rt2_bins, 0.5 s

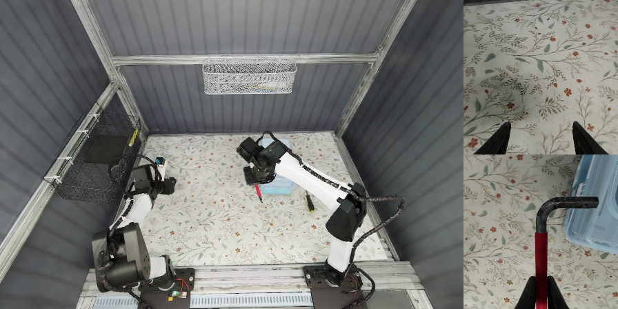R 313 -35 187, 29 7 -95, 18 -98 -2, 9. L 367 347 110, 71 -11 -69, -14 -99 1, 61. Camera -122 54 884, 63 0 -77, -2 -100 -2

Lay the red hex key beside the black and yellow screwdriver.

0 129 79 128 127 130 121 255 128 128 128 128 128 128 85
